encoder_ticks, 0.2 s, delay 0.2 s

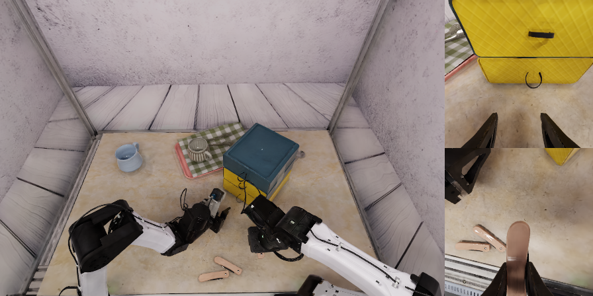R joints 46 58 48 -62 2 39, 152 -162 137, 24 18 -95, 13 -98 -16, 23. L joints -55 110 41 43 -15 -7, 309 -53 66, 72 -56 -42, -62 -78 -2, 46. Camera -133 -57 890, 66 0 -75, -1 -100 -1
2570,2708,2596,1338,2076,2486,23,1426,3305,2519,2538,1877,1969,46

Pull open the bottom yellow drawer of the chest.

2563,2694,2617,1317,2050,2485,18,1388,3471,2544,2764,1830,1968,46
